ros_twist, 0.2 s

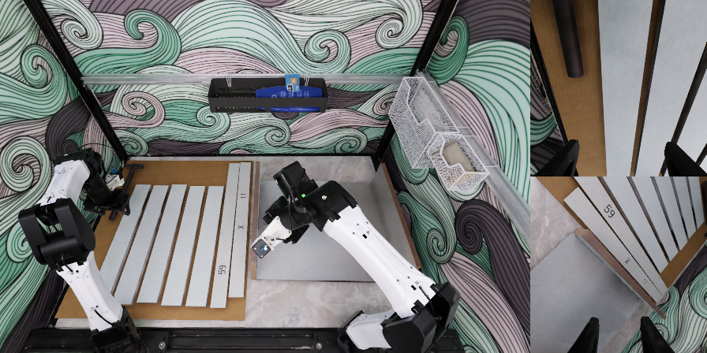R 232 -86 265, 24 45 -86, 57 66 50, 38. L 374 440 118, -1 -1 -100, -2 -100 1, 79. Camera -127 -75 895, 65 1 -76, 0 -100 -1

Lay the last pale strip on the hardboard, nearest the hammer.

right_twist: {linear: {x: 0.000, y: 0.000, z: 0.000}, angular: {x: 0.00, y: 0.00, z: 0.00}}
right_gripper: {position: 0.038}
left_twist: {linear: {x: -0.002, y: -0.003, z: 0.001}, angular: {x: 0.00, y: 0.00, z: 0.00}}
left_gripper: {position: 0.079}
